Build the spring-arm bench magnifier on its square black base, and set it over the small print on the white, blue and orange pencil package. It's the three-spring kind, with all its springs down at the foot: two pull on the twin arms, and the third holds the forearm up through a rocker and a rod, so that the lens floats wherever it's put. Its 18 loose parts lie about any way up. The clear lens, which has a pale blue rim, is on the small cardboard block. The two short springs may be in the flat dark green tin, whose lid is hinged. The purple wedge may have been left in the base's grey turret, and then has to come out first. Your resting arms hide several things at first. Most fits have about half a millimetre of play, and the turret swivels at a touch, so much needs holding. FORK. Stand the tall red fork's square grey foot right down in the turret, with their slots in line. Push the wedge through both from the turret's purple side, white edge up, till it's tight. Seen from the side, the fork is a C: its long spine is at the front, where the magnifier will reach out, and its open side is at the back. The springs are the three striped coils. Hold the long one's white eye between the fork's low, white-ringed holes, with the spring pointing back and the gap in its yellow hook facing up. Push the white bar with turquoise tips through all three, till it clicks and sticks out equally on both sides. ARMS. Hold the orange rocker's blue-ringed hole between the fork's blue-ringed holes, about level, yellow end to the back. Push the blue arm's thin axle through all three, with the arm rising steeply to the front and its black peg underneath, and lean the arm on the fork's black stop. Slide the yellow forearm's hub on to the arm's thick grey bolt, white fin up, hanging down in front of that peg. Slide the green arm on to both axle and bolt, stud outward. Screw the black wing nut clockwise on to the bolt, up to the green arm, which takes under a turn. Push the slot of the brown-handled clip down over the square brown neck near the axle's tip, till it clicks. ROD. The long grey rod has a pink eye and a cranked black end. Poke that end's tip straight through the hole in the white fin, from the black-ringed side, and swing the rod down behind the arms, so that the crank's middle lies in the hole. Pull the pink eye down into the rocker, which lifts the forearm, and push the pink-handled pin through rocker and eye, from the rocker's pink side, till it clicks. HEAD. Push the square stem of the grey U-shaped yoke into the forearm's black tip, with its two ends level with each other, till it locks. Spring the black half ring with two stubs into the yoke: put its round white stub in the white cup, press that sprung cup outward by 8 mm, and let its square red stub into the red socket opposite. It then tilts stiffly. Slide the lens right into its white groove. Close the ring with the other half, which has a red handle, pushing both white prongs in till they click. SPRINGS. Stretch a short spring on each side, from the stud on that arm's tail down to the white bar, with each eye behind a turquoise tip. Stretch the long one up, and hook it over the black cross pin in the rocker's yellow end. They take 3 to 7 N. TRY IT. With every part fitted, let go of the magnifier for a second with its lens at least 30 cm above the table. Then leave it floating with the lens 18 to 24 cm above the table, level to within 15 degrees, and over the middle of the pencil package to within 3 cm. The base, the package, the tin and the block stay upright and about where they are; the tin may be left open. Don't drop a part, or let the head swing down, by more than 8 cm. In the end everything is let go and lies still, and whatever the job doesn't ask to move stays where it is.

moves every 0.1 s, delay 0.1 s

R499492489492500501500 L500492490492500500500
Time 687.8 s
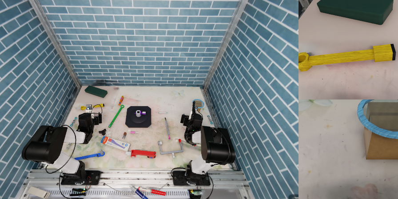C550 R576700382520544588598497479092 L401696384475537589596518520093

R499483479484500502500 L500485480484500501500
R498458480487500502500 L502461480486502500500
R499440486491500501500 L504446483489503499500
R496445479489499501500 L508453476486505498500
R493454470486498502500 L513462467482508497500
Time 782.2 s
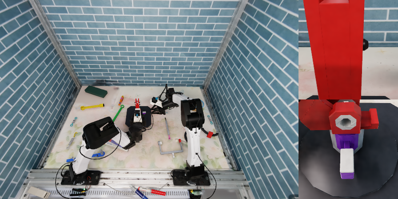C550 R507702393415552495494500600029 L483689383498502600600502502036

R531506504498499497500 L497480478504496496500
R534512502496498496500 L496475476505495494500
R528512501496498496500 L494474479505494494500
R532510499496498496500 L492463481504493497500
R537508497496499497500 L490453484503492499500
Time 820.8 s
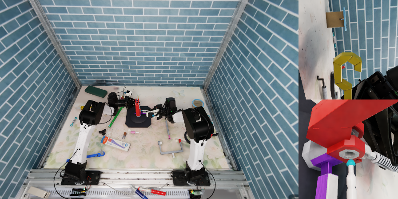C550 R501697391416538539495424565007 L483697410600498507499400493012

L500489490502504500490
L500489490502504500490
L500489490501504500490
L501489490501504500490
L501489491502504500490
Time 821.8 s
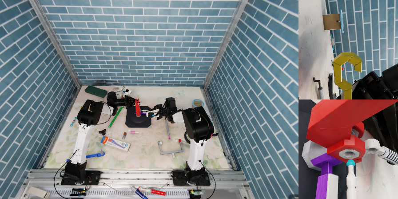C550 R501697391416538539495424565007 L483693409600498507499400490012

L502507497
L501509502
L501508506498496500490
L499507510498494500490
L499506511499493500490
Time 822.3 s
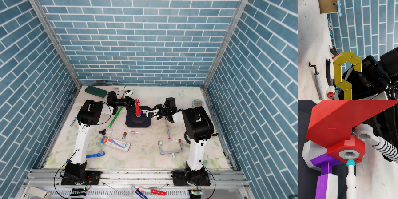C550 R501697391416538539495424565007 L483692405600498498498400490012

L499506510499494500490
L499506510499494500490
L499507509499494500490
L499508508499495500490
L499508507499495500490
L500507504499496500490
L501505502
L501505500
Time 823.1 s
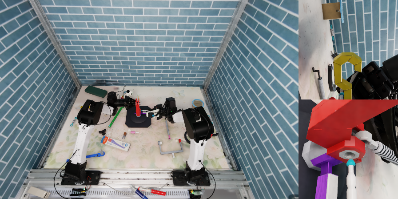C550 R501697391416538539495424565007 L483694407600499502499400492012

L502505499
L502506499
L502505499
L502504498
L502504498
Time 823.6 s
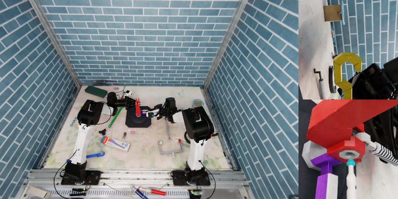C550 R501697391416538539495424565007 L483695407600499504499400492012

L502504498
L502503498
L502503498
L502502498
L502502498
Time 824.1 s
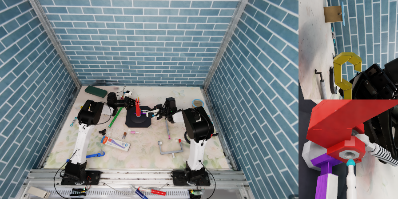C550 R501697391416538539495424565007 L483695407600499504499400491012

L502502498
L502501498
L502501498
L502501498
L502500498
L502500498
L502500498
L502500498
L502500498
L502499498
L502500498
R499499501501501501494 L502500496
R499498502501503501494 L502501495
R498500500501504501494 L502501494
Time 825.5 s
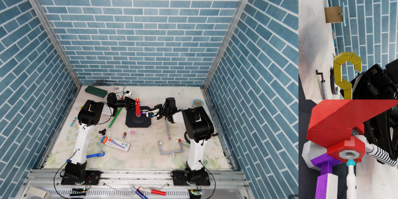C550 R501697391416538539496424565007 L483696407600499505499400492012

R497503497500504501494 L502499493
R497503496 L502497494
R497499499 L502496493502502500490
R499497501 L502495493503502500490
R499497501 L502495493502502500490
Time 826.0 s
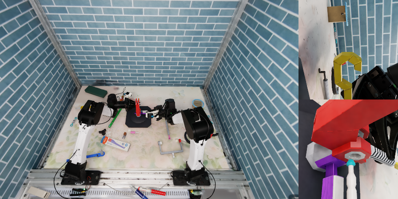C550 R500698390417538541497424565007 L483698406600499506499400493012

R499498501 L502496493502503500490
R499498500 L502496493501503500490
R499498500 L502496493501503500490
L502496493501503500490
R499498500 L502496494
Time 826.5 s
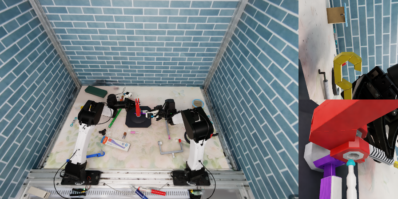C550 R500698390418538542498424565007 L482697406600498506499400492012

R500498500 L502496494
L502496494
L502496494
L502496494
L502496494
L502496494
L502496494
L502496494
L502496494
L501496495
L499496495
L499496495
L499496495
L499496495
L499496495
L499496495
L499496496
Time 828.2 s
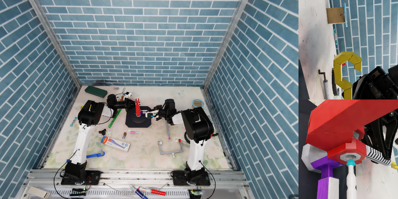C550 R500697391418537543499424565007 L482697406600498506499400492012

L499496496
L499497498
L499496499
L498496501
L498496502
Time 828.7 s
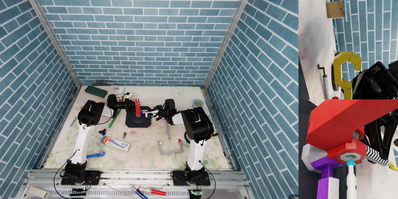C550 R500697391418537543499424565007 L483697404600499503499400492012

L497496503
L497496504
L497496504
L497496504
R499500501 L498496504
R497500501 L500496503
R496500501 L499497503
R494501500 L499497503
R494500501 L499497503
R494501502 L499497503
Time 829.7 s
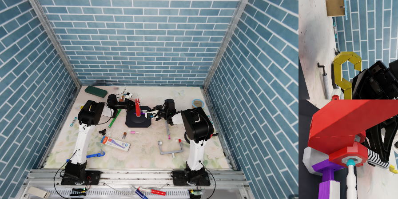C550 R499697390417537542498424564007 L483697404600499502499400492012

R494501502 L499497503
R493501501 L499497503
R493501501 L499497503
R494501501 L500497503
R495502501 L500497502
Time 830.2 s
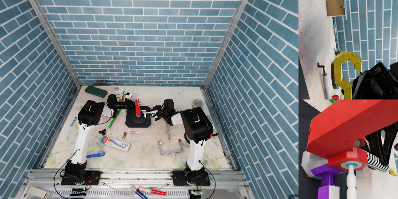C550 R498697390418537543498423564007 L483697404600499502499400492012

R497502501 L500497502
R497502501 L500498502
R497502501 L500499502
R497502501 L500499502
R497502501
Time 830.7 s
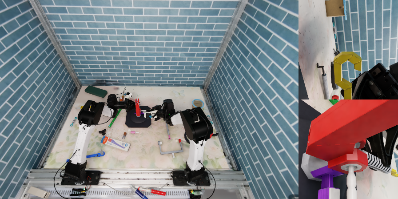C550 R498697390418537543499423564007 L483697404600499502499400492012

R498501501
R498501501
R498501501
R498501501
hold
hold
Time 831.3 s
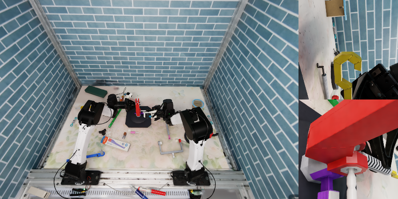C550 R497697390418537543499423564007 L483697404600499502499400492012

hold
R502501501
R502501501
R502501501
R500501500
R498501500
R496501500
R495501500
R493500500
R493500500
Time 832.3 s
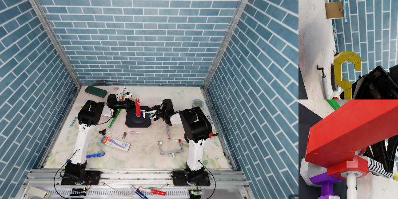C550 R496697390417537542499424564007 L483697404600499504499400492012

R495500500
R496501500 L500500498
R498501500 L500501498
L500501498
L500500498
L500501498
L500500498
L500500498
L500501498
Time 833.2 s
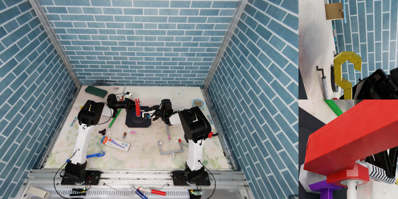C550 R494697390417537542499423564007 L483697405600499504499400492012

L500500498
L500501498
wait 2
R499501500
R496501500
R494501500
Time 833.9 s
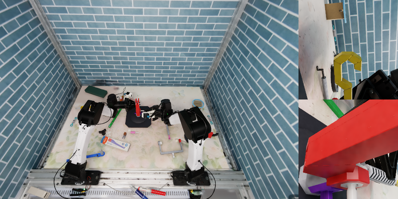C550 R494697390417537542499423564007 L483697405600499504499400492012

R492501500
R491500500
R491501500
R491501501
R491501501
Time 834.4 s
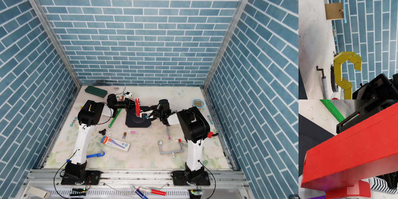C550 R491697390418537543499423564007 L483697405600499504499400491012

R494501501
R497501501
hold
hold
R499501501499500501514
R499501501499500501509
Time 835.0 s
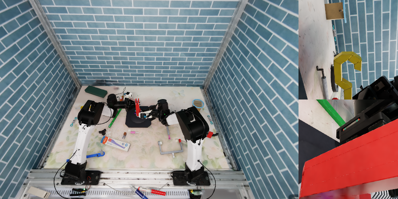C550 R489697390418537543499423564007 L483697405600499504499400491012

R500500501499500500506
R500495501
R500496500
R500496500
R501496500
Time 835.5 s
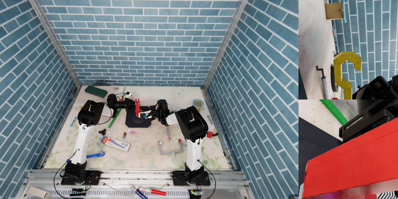C550 R489699390418538542499424566015 L483696404600499504499400491012

R503496501
R506497502
R507497502
R508498501
R510498501
R508498501
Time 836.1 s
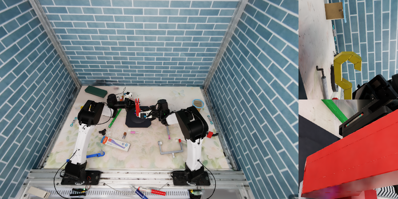C550 R490699391418539543499425566015 L483697404600499504499400491012

R505497499
R502497497502498501500
R501497497502498501500
R501497497502498501500
R501497497502498501500
R501497498502498501500
R501497498
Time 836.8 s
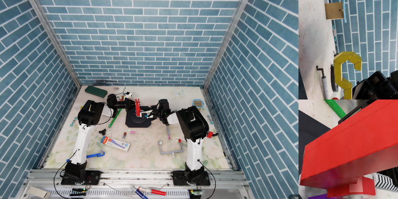C550 R491699391418539542499425566015 L483697404600499504499400491012

R501498498
R501499498
hold
R500498500
R500498501
